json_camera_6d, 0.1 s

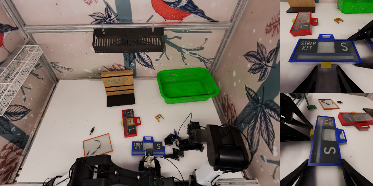R 134 299 861, -80 33 50, 1 -83 56, 74. L 47 338 822, 3 -28 96, 100 -2 -4, 44. Camera 876, -1 -63 -77
{"right": {"position": [0.134, 0.299, 0.861], "rotation": [-0.599, -0.455, -0.658, 0.008, -0.826, 0.564], "gripper": 0.074}, "left": {"position": [0.047, 0.338, 0.822], "rotation": [-0.026, -0.959, -0.282, 0.999, -0.016, -0.038], "gripper": 0.044}}

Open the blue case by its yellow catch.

{"right": {"position": [0.135, 0.299, 0.861], "rotation": [-0.599, -0.456, -0.658, 0.008, -0.826, 0.564], "gripper": 0.068}, "left": {"position": [0.047, 0.339, 0.828], "rotation": [-0.010, -0.954, -0.300, 1.000, -0.003, -0.023], "gripper": 0.046}}
